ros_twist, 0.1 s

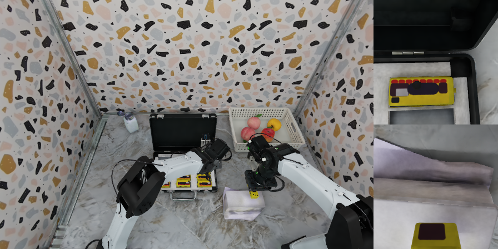R 230 -207 120, 3 7 -100, 7 -99 -7, 24. L 391 -36 72, 62 -5 -78, 1 -100 7, 83. Camera -126 47 873, 67 0 -74, 1 -100 0

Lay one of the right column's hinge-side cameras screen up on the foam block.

right_twist: {linear: {x: 0.000, y: 0.000, z: -0.005}, angular: {x: 0.00, y: 0.00, z: 0.00}}
right_gripper: {position: 0.014}
left_twist: {linear: {x: 0.007, y: -0.012, z: -0.007}, angular: {x: 0.00, y: -0.02, z: -0.04}}
left_gripper: {position: 0.081}
